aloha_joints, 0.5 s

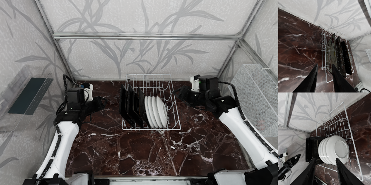R joints 18 78 78 -37 -16 46, 362 -140 293, 64 50 -58, -6 -72 -69, 48. L joints 2 67 60 -31 25 -24, 349 246 249, 72 -40 -56, -3 -83 56, 35. Camera -117 65 882, 64 -1 -77, 0 -100 1
[0.037, 1.176, 1.047, -0.540, 0.441, -0.415, 0.37, 0.313, 1.355, 1.353, -0.650, -0.274, 0.798, 0.50]

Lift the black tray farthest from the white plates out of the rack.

[-0.054, 1.365, 1.273, -0.722, 0.522, -0.480, 0.36, 0.392, 1.466, 1.674, -0.836, -0.390, 1.043, 0.50]
